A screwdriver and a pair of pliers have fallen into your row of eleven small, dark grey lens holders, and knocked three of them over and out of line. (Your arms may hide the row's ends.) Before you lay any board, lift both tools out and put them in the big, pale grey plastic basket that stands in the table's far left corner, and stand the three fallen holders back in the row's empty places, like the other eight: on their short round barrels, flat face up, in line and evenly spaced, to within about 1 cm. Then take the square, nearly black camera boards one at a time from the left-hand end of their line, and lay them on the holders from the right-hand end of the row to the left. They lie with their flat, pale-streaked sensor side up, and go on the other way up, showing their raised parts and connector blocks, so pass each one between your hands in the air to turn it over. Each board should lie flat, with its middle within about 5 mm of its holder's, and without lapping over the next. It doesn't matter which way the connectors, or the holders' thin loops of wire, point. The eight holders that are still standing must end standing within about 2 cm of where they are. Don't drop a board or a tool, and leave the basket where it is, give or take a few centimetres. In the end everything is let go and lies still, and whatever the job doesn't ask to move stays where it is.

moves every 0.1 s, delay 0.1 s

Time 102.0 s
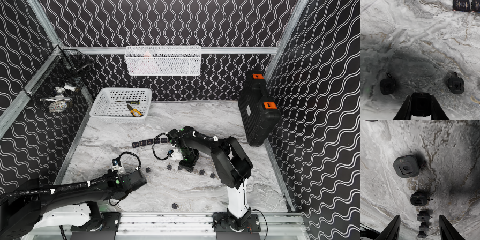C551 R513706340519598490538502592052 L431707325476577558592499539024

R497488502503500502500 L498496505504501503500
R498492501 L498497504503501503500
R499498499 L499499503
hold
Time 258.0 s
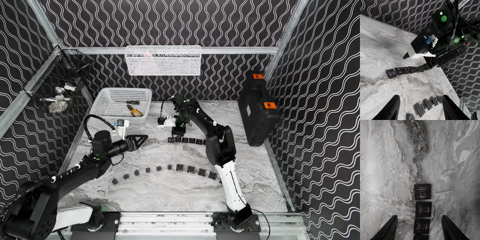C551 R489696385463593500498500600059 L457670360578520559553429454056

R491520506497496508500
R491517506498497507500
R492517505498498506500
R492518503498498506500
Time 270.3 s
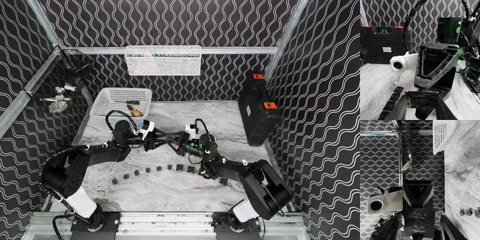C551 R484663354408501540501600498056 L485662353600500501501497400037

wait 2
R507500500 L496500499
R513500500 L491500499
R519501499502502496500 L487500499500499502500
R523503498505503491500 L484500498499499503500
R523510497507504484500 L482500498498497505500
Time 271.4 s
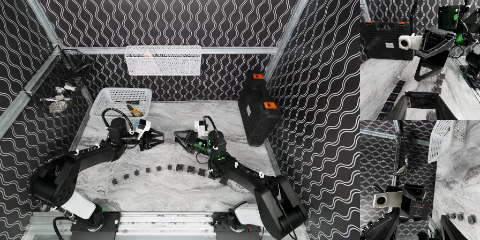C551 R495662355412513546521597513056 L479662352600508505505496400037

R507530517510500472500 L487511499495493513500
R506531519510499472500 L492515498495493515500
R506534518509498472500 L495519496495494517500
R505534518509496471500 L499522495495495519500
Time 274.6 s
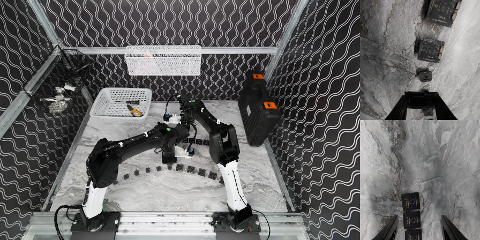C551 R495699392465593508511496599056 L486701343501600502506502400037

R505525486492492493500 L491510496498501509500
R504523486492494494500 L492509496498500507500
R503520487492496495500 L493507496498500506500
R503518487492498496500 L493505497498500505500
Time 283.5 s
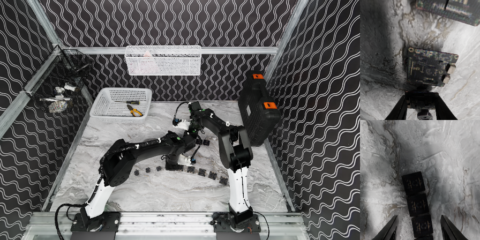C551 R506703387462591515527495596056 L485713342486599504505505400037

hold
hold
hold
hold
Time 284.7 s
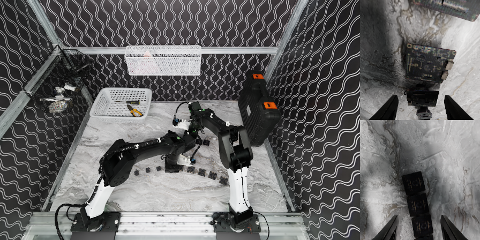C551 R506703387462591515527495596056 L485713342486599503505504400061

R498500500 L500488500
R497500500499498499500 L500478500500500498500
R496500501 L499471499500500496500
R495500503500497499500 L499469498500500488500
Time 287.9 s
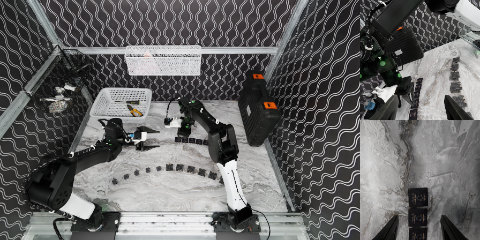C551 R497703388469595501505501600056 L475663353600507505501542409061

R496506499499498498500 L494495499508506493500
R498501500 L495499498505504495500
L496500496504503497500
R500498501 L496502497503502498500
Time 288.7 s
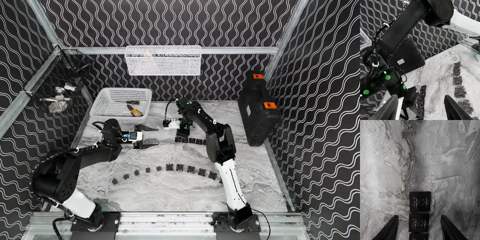C551 R496705388471596499503502600056 L474661353600501500500547412061

hold
hold
hold
hold
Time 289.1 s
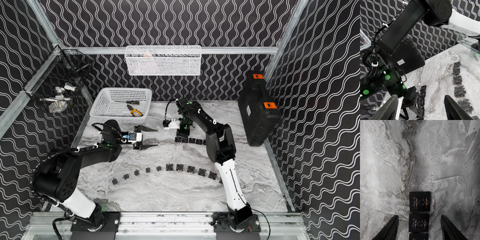C551 R496705388471596499503502600056 L474661353600500500500549413061

hold
R496505507502500501500
R492509513505500502500
R492516511504500502500
R493519506502500501500
R496521500
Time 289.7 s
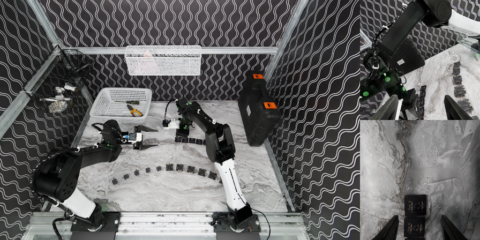C551 R495707390469595502503499600056 L474661353600500500500549413061

R497521496498500499500
R498520495
R498517495498500499500
R499516495
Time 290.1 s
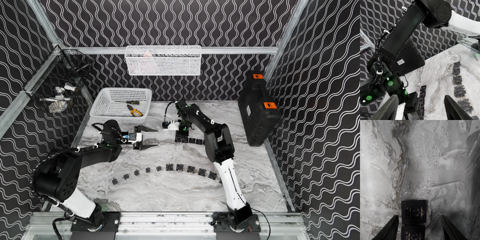C551 R494711390470595501503500600056 L474661353600500500500549413061

R499514495
R500514494497500499500
R501513492497500499500
R500512493
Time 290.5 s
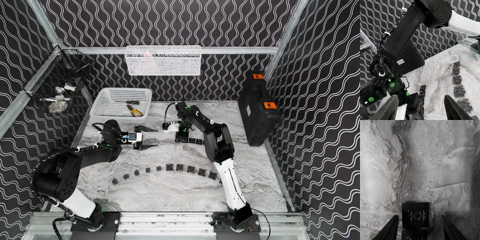C551 R495713389470595501503500600056 L474661353600501500500548412061

R500510493
R499507495
R499507496
R499507495
R499507495
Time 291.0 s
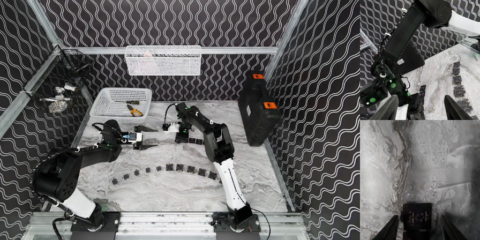C551 R495714388470596500503501600056 L474661353600501500500548412061

R499506496
R499503498
R500502499
R500502498
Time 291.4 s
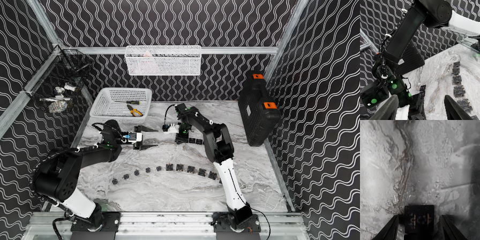C551 R495715388471596499502501600056 L474661353600501500500548412061

R500502498499500500475
R500502498499500500475
R500502498499500500485
R500502498
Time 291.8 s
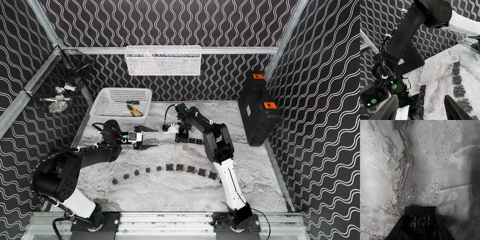C551 R494715388470596500502501600037 L474661353600501500500548412061

R500502498
R500502498
R498495498499500500506 L501500500
R497489499
R494478499499502501500
R491467500499503503500
R489461503499509509500 L502500500
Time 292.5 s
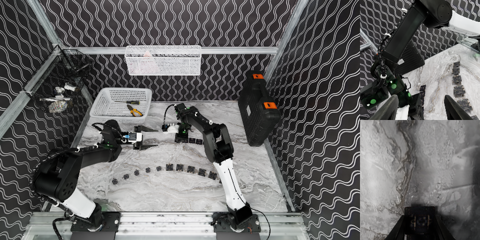C551 R493713387471596498503503600037 L474661353600501500500548412061

R489458503498514514500
R492457497497517518500 L502500500500499500500
R493450494498519522500 L502500500
R494444494500520524500
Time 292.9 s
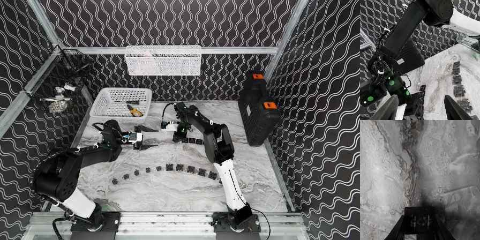C551 R492709383463593495516512598037 L474662353600501501500548412061

R493441498502520526500 L501500499
R491443499502519527500
R491446498501518528500 L501500499
R491447497500518528500 L502499499501500499500
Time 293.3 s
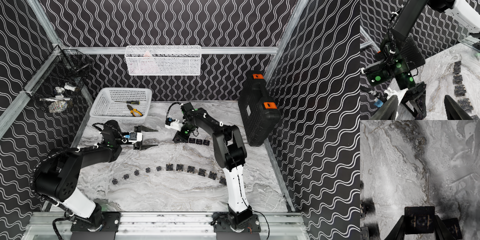C551 R493700377445584500533522592037 L474662354600501502501547412061

R492446496500517529500 L502499499
R492444496500516529500 L502499499
R493443496500515529500 L502500500500499499500
R493443496500514530500
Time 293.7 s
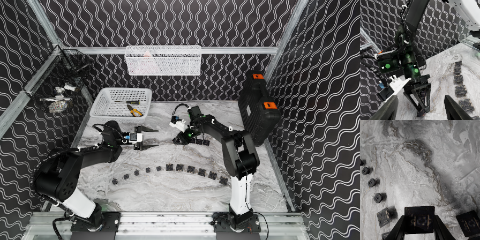C551 R493693371430571505543537582037 L474661353600500502502549413061

R494443495499513530500
R495442494499512530500 L501500501
R495441494499512530500 L501500500
R495440492499511530500 L502500500499499499500
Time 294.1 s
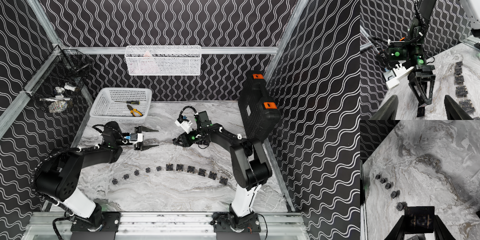C551 R493687365417555510545555571037 L474662353600500503502549413061

R496439491499510530500
R496437491499508531500 L501501500
R496436490499508531500 L501500500
R495436489499506530500 L501500500500499500505
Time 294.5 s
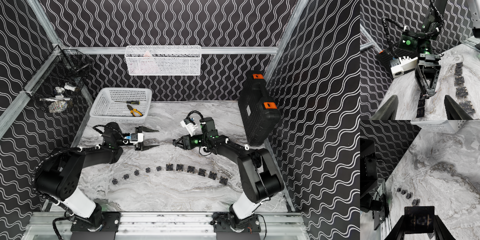C551 R493679359408536516538573557037 L475662353600499503503548412061

R493435487499505530500 L501501499500499500505
R487440490499503529500 L501501499
R480446491500502527500 L501500500501499499500
R478453496502501523500 L509501500501496497500
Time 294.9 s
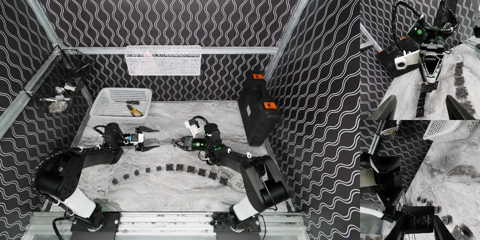C551 R489672354403516518523586545037 L475662353600499504504547412065

R481462501504501519500 L516502500501493495500
R489469506505503514500 L516502500500493495500
R496472507507504510500 L513498504501494496500
R500473506508504508500 L510494507502495497500
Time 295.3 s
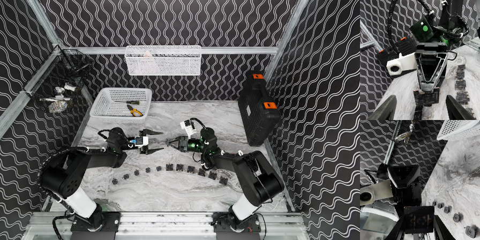C551 R484668352401506516512590541037 L481664351600496507508546412065

R502476506509504506500 L509494507502496498500
R502479505509503505500 L509494507502497499500
R502481505508503504500 L510493506
R502481505508503504500 L510493507
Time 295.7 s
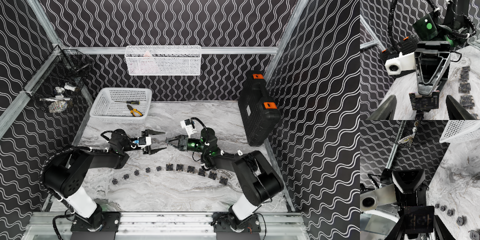C551 R484667353401503517510590542037 L483664352599495510512546412065

R502483504507503504500 L508495507
R501485503506502503500 L507497506
R501488502505501502500 L506497506
R501492501503501501500 L505496505
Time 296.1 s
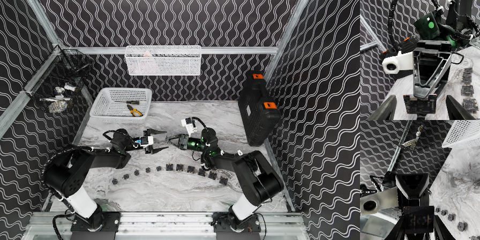C551 R484664354402500519509589546037 L485664353599495511512546412065

R501493500 L504496505
R500494500 L502497505
R500497500 L502497505
L502496504
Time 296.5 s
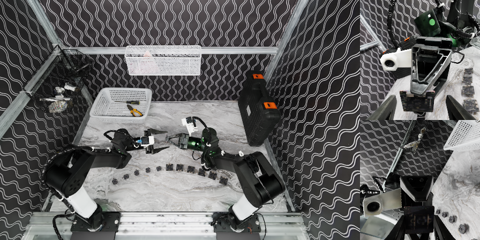C551 R484662354402499519508588547037 L485664353599494511513546412065

L502496504
L502497504
L501499502
hold
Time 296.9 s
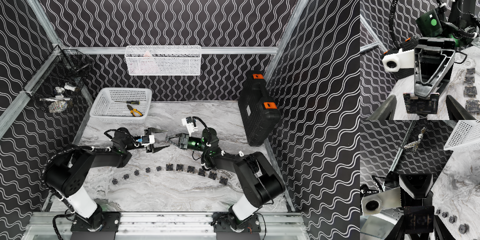C551 R484662354402499519508588547037 L486663354599494512513548413065

hold
hold
hold
L500500500500501500466
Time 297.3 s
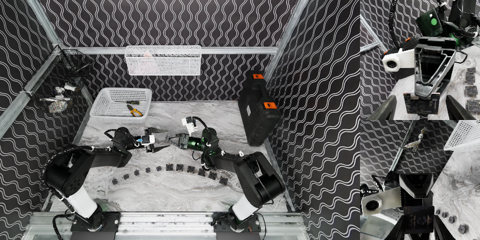C551 R484662354402499519508587548037 L486663354599495512513548413065

L500500500500501500466
L500499500500501500480
L500499499500501499495
L500499499500501499495
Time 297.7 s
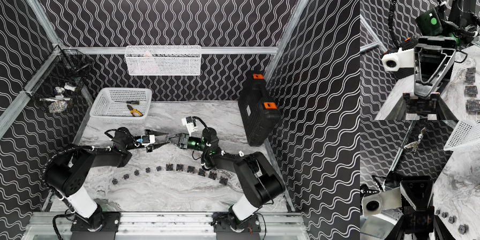C551 R484662354402499519509588548037 L486663354599495512513548413037

L500499499500500499495
R500500500500499500521 L500498500500500500505
R500500500500499500521 L499498500
R500500500500499500514
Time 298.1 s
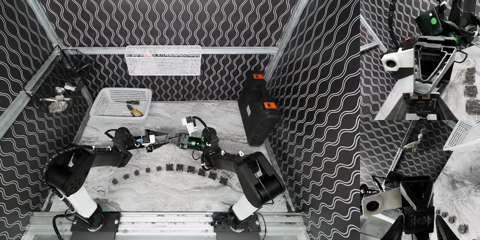C551 R484662354402499520509587548056 L486663354599494511513548413037

R499502499
R500502499
R500502499
R507502501 L494499498
R512501501 L488499498
R519501501501500497500 L485500496498498502500
R524500500503501494500 L481501497495496505500
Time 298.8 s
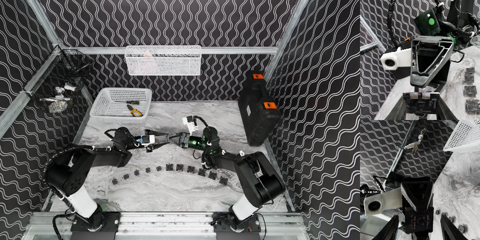C551 R486662356402499520509587548056 L485663354599495511512547413037

R524502499505500489500 L480502495492494508500
R523505499506499486500 L481505496491492511500
R518514504506498482500 L481514496488491513500
R515521508506498480500 L482523497485490515500
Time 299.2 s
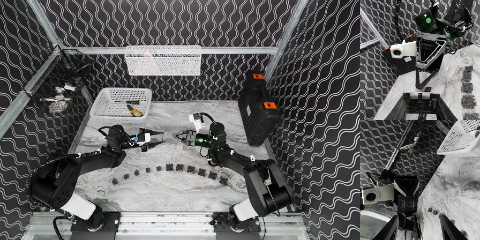C551 R494660358403508523520582554056 L480659352599501516514545412037

R512528509506497477500 L483532497483489518500
R511531510506496476500 L484536496482489520500
R510535512505495474500 L486536495483489522500
R511541514505495472500 L489534495484489523500
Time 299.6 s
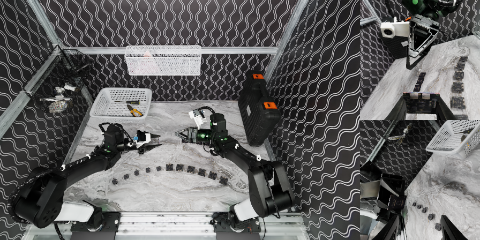C551 R497663363406525522533570563056 L475666351595520524517533407037

R511545513504494471500 L491532493485490523500
R512544512504493471500 L493532491486491524500
R512542511504492471500 L492532490486492525500
R512540510504491471500 L492530491487493525500
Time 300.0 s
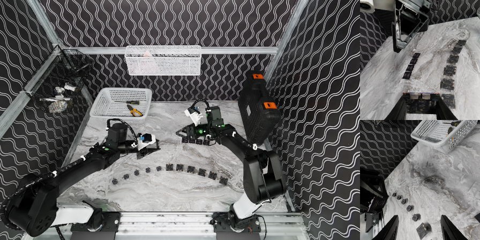C551 R498671370414547520546554571056 L474673349586544527519523404037

R512539509503490471500 L491529491488493526500
R512538509502489471500 L491531490488494526500
R511538507502488471500 L491534490487494527500
R510538505501486471500 L490536490487494528500
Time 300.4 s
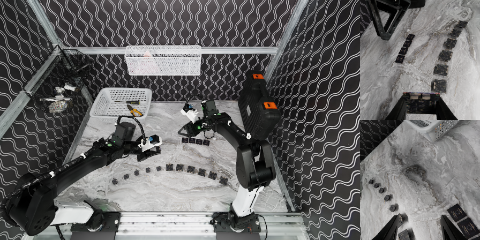C551 R501678378427566518551535579056 L474679346572564525519516403037

R511537503500485472500 L489534491488495528500
R512536504500485472500 L488531491489496528500
R513536503499485473500 L488530491489496528500
R512536502498484473500 L488529490490496528500
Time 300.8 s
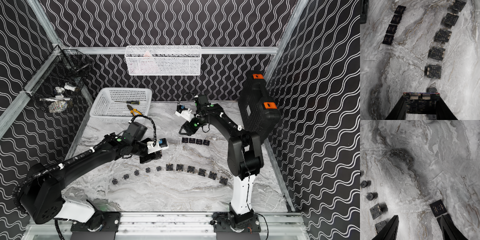C551 R502685383443581513546518587056 L473686344553583519518511402037

R512535501498483473500 L487529489490496528500
R512535501497483473500 L486529490490497528500
R513536498496482473500 L486528491490497529500
R513535497495483475500 L486527492491497528500
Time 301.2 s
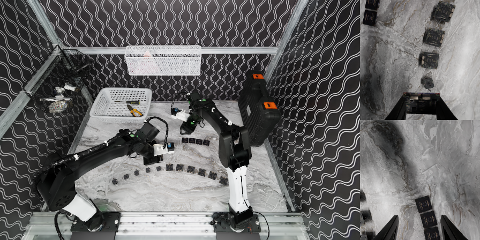C551 R502691388462592510534504594056 L473693343531594512516507402037

R513529492494487480500 L486520492493498522500
R512527488494488482500 L485517492494498519500
R511524487494489484500 L485514494494499518500
R508523488494489485500 L489514495495499517500
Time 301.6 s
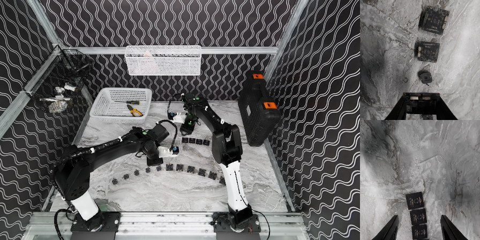C551 R504697390476597507522499598056 L471698342513599507516505401037

R507523489494490487500 L490514494495499515500
R507523488493492489500 L489514493495499513500
R507522488493493490500 L489512494495499512500
R506520488494494491500 L491512495496500511500
